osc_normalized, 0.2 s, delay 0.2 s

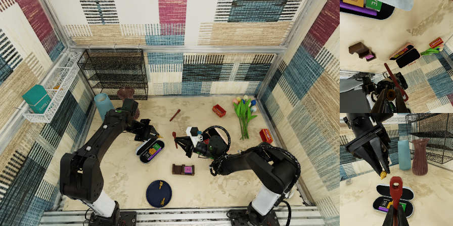R 305 19 166, 41 91 -1, 90 -41 -14, 7. L 319 118 184, 8 -69 -72, 90 -26 36, 13. Camera -108 54 875, 63 0 -77, -1 -100 -1

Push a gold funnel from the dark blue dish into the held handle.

[0.000, 0.000, 0.000, 0.000, 0.000, 0.000, 1.00, 0.000, -0.041, 0.018, -0.007, 0.000, 0.014, 1.00]
